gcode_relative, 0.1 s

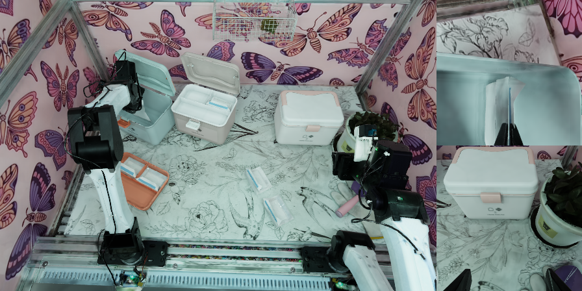R 242 -312 211, 82 0 -57, 1 -100 0, 69. L 533 400 110, 56 27 -79, 81 -38 45, 1. Camera -161 37 842, 56 3 -83, 4 -100 -1

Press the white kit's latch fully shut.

T1 G91 G1 X0.0 Y0.0 Z0.0 A0.0 B0.0 C0.0 S69.7
T2 G91 G1 X-0.1 Y-0.3 Z0.1 A0.0 B0.0 C0.0 S0.0
